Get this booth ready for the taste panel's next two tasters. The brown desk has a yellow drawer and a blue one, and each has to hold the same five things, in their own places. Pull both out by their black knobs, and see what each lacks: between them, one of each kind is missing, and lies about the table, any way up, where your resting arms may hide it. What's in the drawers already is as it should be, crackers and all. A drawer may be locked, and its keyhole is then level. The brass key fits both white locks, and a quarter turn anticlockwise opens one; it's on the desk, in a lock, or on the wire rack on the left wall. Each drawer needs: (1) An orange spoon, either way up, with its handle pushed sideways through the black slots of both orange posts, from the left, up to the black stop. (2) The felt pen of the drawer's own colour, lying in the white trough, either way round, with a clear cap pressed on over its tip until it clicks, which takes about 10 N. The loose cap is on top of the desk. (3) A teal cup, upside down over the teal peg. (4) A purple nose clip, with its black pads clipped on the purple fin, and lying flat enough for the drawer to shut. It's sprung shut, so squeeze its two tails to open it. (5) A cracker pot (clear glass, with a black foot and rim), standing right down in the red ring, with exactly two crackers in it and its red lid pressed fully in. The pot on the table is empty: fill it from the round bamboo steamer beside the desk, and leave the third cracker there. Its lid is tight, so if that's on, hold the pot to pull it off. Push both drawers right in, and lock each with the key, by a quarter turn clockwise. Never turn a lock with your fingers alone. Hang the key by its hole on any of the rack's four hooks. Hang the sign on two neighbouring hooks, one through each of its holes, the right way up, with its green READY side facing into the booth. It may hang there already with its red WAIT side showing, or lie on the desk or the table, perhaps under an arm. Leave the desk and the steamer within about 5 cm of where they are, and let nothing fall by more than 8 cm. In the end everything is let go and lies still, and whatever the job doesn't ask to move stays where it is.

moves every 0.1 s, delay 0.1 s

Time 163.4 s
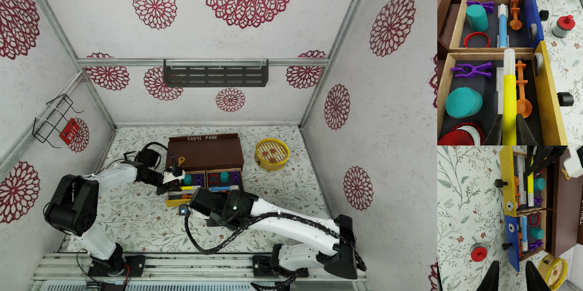C551 R490673324474584548500450587027 L454705357572569503507497400014

L493508505503498504490
L494507505502498503490
L496505503502498502490
L498503503
L499501501
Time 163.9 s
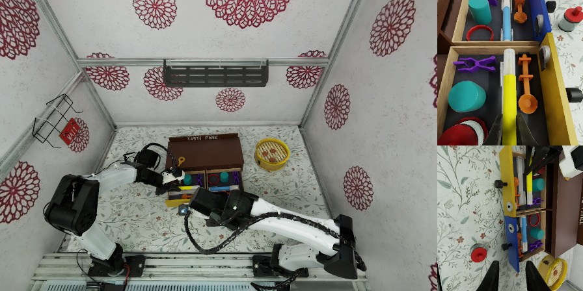C551 R490673324474584548500450587027 L453707358570571506508500400014

hold
L501498500
hold
hold
hold
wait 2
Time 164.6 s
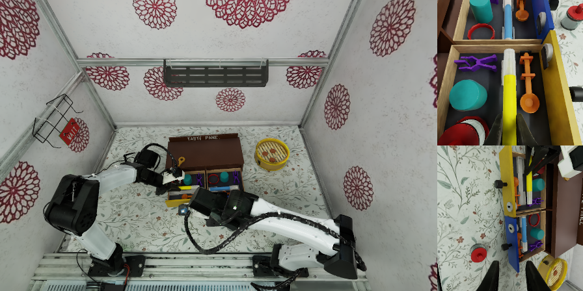C551 R490673324474584548500450587027 L453707358570571507509501400014

hold
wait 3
L501501500501501493490
L501504500501501487490
L502505501502501481490
L504504503502502477490
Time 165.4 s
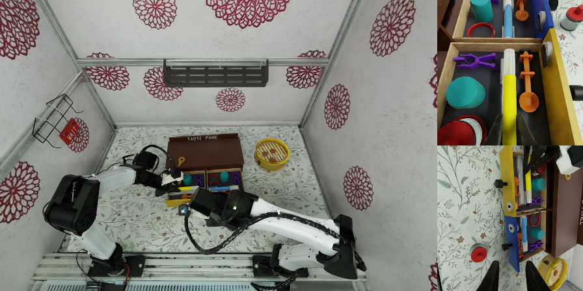C551 R490673324474584548500450587027 L452709357573568508510500401014

L507503503503503475490
L507501504504503474490
L507498503504503480490
L507497503504503486490
L506501501502502492490
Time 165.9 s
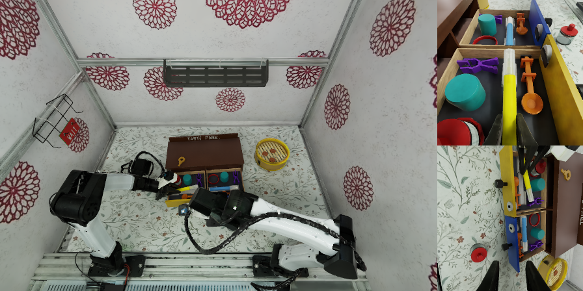C551 R490673324474584548500450587027 L452712358587549509511500401014

L504504500500502495490
L503507499499502496490
L502509498499502497490
L501510498
L500512498
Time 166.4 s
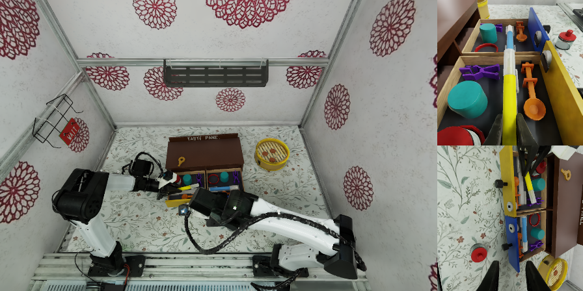C551 R490673324474584548500450587027 L453711359589544509509502400014

L500516498
L499519498
L499522498497500502490
L498524498498499503490
L497524498498499504490
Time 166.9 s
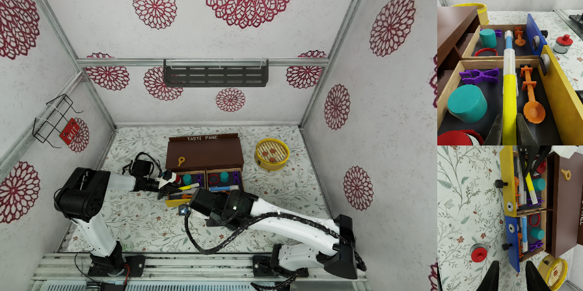C551 R490673324474584548500450587027 L454711359592540508508502400014

L496525498498498506490
L496526498497498507490
L496526498497498507490
L496526498497498507490
L496526498497498507490
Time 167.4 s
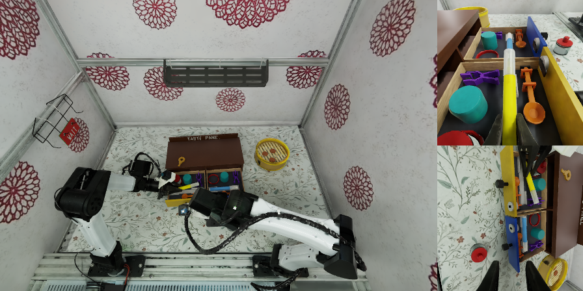C551 R490673324474584548500450587027 L454710359592538508508503400014

L496526497497498507490
L496526497496498507490
L496526497496498507490
L496526497496498507490
L496526497496499507490
L496526497496499507490
L496526497496499507490
L500500500500500500490
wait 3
L499501499499500507490
L498500499498499515490
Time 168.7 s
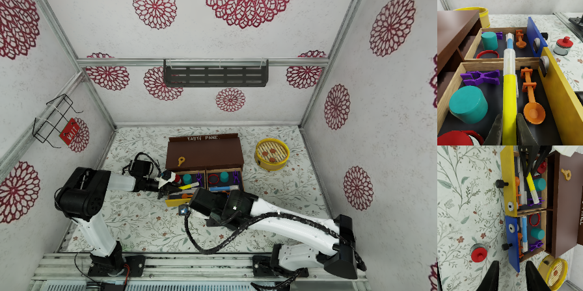C551 R490673324474584548500450587027 L454710359592538509508502400014

L498501499497499521490
L498501500498499525490
L496503501498499526490
L494507499496499526490
L494509499497499520490
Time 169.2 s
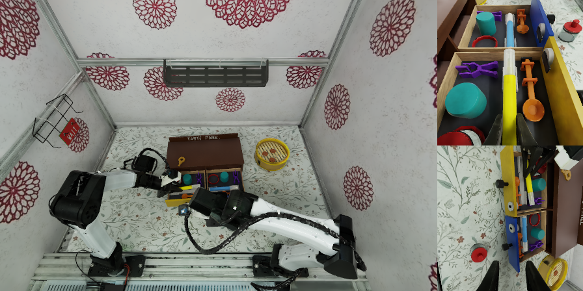C551 R490673324474584548500450587027 L454710359582556508509502400014

L494510500498499514490
L495508500500500508490
L498506502501500505490
L500506502501501503490
L501507502
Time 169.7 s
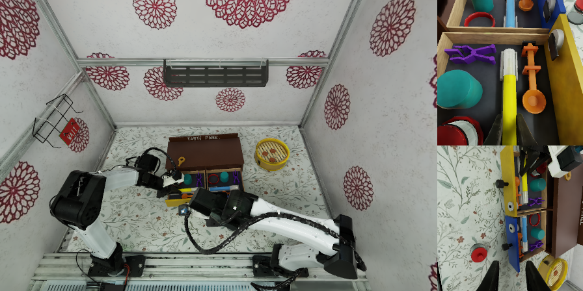C551 R490673324474584548500450587027 L452714358571570507510500401014

L501506502
L501506502
L501506501
L501506501
L501506501
L501506501
L500505500
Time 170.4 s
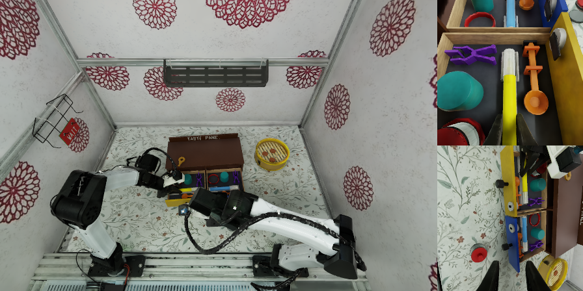C551 R490673324474584548500450587027 L452714359572569508509501400014

L499505500
L498504499
L498504499
L498504499
L498504499
L498504499
L498504499
L498504499
L498504499
L497505499
L495506498
L495505498
L495506498
L496506498
L496505498
L496505498
L496506498
L497505498
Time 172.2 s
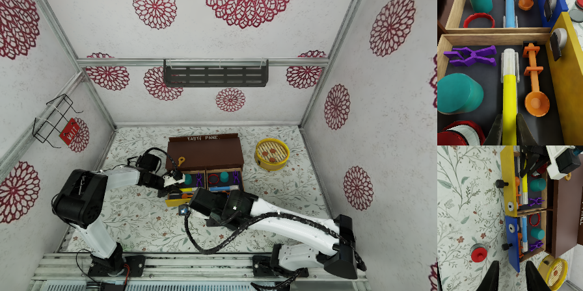C551 R490673324474584548500450587027 L453714359572569507508501400014

L497505497
L497505497
L497505497
L497505497
L497505497
L497505497
L498502497
L498498498
L498498498
L497498500
L497500500
L498501500
L498501499
L498501499
L498501500
L498501500
L498501499
L498501499
L498501499
L498501500
L498501499
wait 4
L499500499500500501514
L499501499500500501506
hold
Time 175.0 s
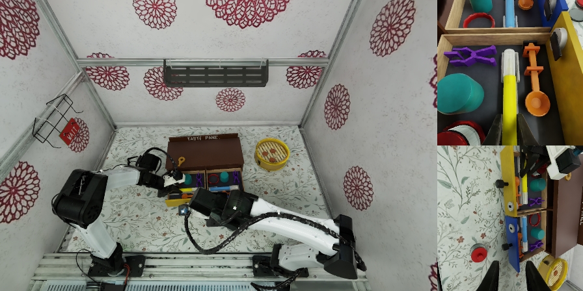C551 R490673324474584548500450587027 L453714359571570507508502400019

L499501498
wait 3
L496490499
L493479499
L491468499
L490459500
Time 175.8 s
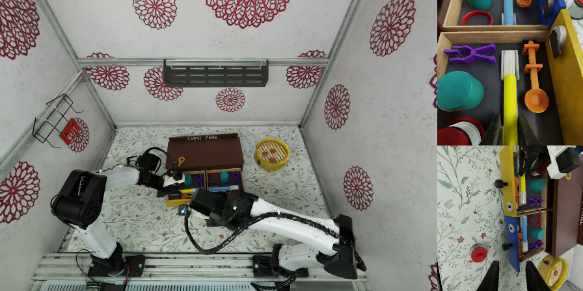C551 R490673324474584548500450587027 L451714358569572506508500400020

L498461502502500495500
L507464506505502492500
L511470507506502491500
L512472509506502490500
L513472511507502490500
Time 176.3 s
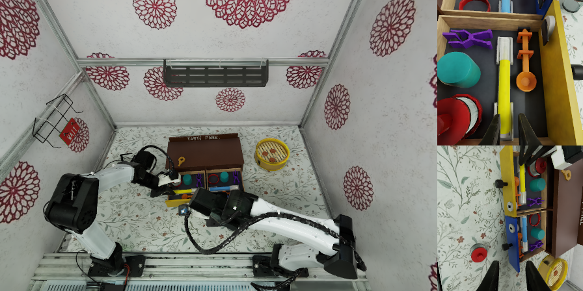C551 R490673324474584548500450587027 L446711356564577503510496401020

L514471513508502489500
L513473511507502490500
L512478507506502490500
L510486503503502492500
L508492500501501494500
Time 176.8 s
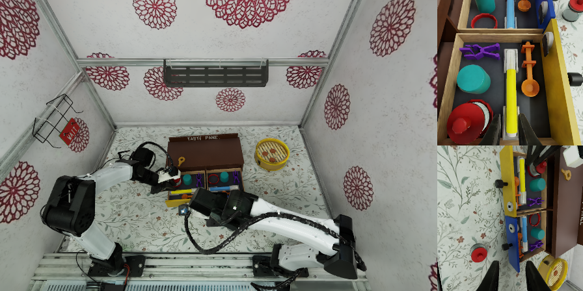C551 R490673324474584548500450587027 L447705359567574507509501400020

L505497499499501496500
L503499499
L502500499
hold
hold
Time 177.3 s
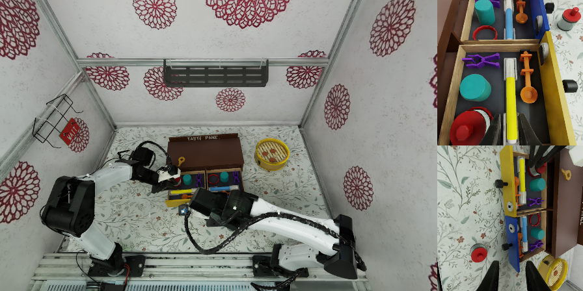C551 R490673324474584548500450587027 L449704359571570507508501400020

L500502500
L500502500
L500502500
L499502499
L499503499
L499503499
R510500509500506500500 L499503499
R520500519500513500500 L499503499
R530500527500520500500 L510496492500497498505
R537500530500524499500 L521490485501495495505
R529500521501518499500 L519490486502495496500
R527499519501517499500 L524483485504494494500
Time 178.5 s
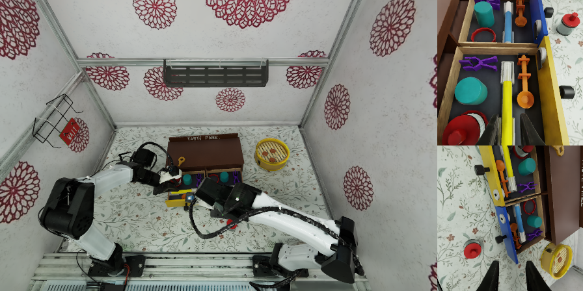C551 R497673332483584551515451586027 L452703356572569507510499401024

R526499518501516499500 L527481487505492492500
R530499521501518499500 L531482482505491492500
R530498522501518499500 L535484482506489491500
R528498520502517499500 L535485487507487490500
R526498519502516498500 L535487490507485490500
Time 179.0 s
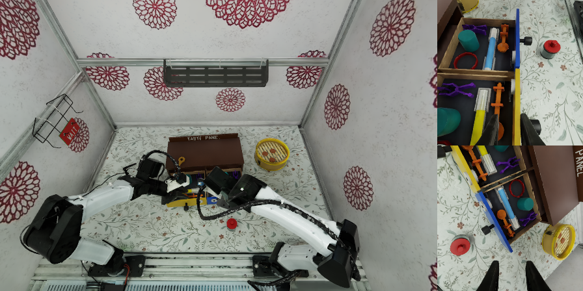C551 R505673339492585553531452582027 L463699346577563510514499401024

R518498513501512498500 L535487493507484489500
R512498508501507498500 L536485495509483488500
R506496504502504499500 L535484496509482487500
R505494503502503499500 L536484496510482486500
R505494503502503499500 L536483497510481485500
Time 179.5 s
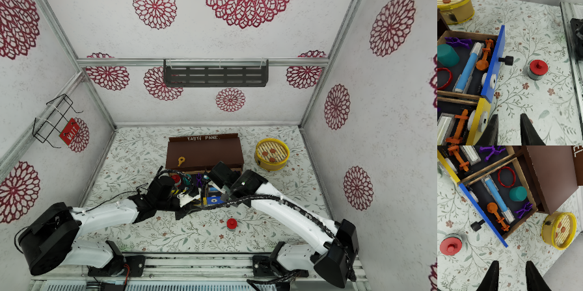C551 R510675343499585553540452578027 L478700334580557518523498403024

R505494503502503499500 L536485498510481484500
R504494503502502500500 L534492498509481484500
R502494503 L533495498509480484500
R500495502 L525491503508482485500
R500496501 L522488505508483484500
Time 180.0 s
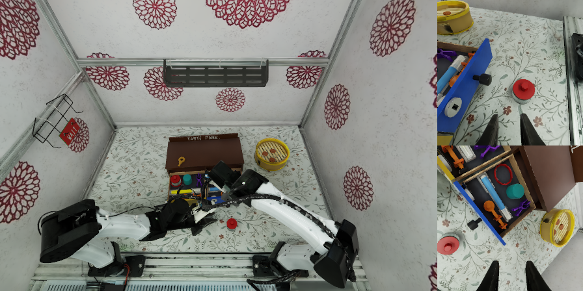C551 R512674343501584554541451577027 L494704323582548530534501406024

R500498500 L518487507508484484500
L517491505508486485500
L513489504507488487500
L511484506507489487500
L510481508506490487500
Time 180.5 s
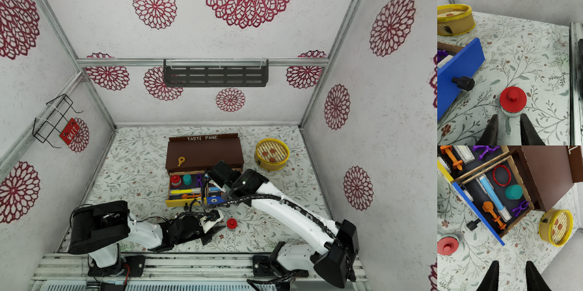C551 R512673344501584554542451576027 L501709320582543538542502409024

L510483507506491488500
L510484506505492489500
L510483506505492489500
L510483505505493489500
L509484505505493489500
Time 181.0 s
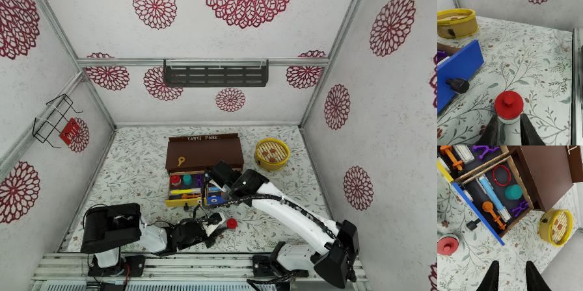C551 R512673344501584554542450576027 L504711319582538543546502411024

L507485505504493490500
L505483506504493491500
L503481507504494491500
L503481508504495492500
L502483508504495493500
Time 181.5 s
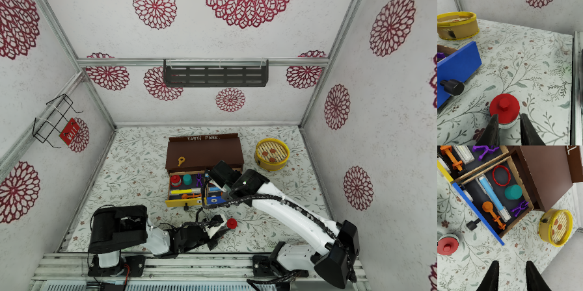C551 R512673344500584554542450576027 L505711318582535545548501412024

L502484507503495493500
L501484507503495493500
L501486506503496494500
L501489504502497495500
L501493502501499497500
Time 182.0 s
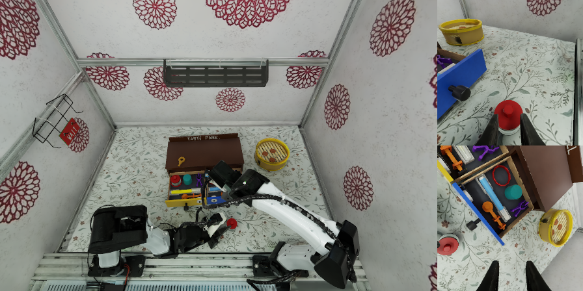C551 R512673344500584554542450576027 L506708320582530549551501414024

L501497500
hold
hold
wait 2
L505507502
L509512505
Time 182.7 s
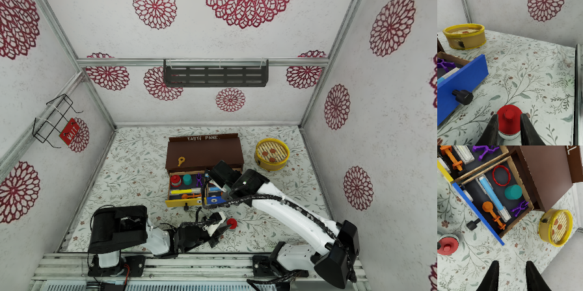C551 R512673344500584554542450576027 L506707320582528550552500415024

L511515506
L508511505
L507506503
L506504504
L506505505
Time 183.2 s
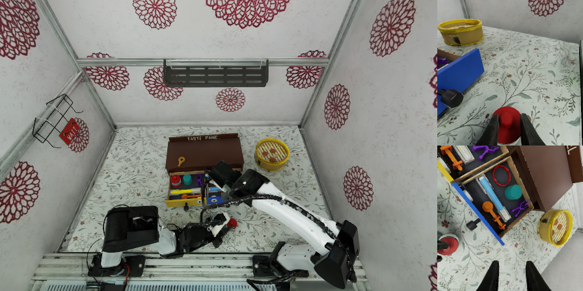C551 R512673344500584554542450576027 L510712321582529550552501415024

L504506504
L503506505
L504506505
L505507505
L503505504
